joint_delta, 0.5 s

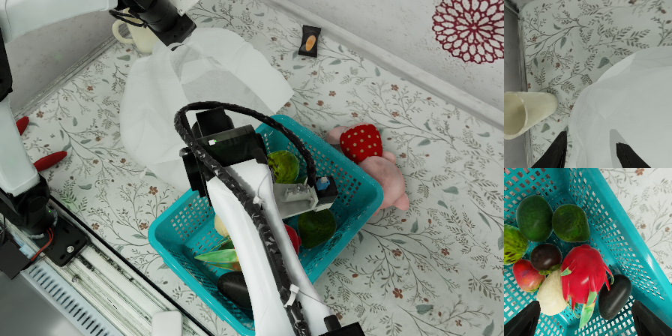R joints 56 100 88 -80 18 97, 219 -78 157, 26 -21 -94, -65 -76 -1, 89. L joints -1 104 85 -44 -12 11, 442 329 148, 46 19 -87, -11 -96 -27, 42. Camera 7 -204 795, 38 30 -88, 62 -79 0

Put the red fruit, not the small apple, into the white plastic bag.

R503522364661504498495 L521529404629508519500
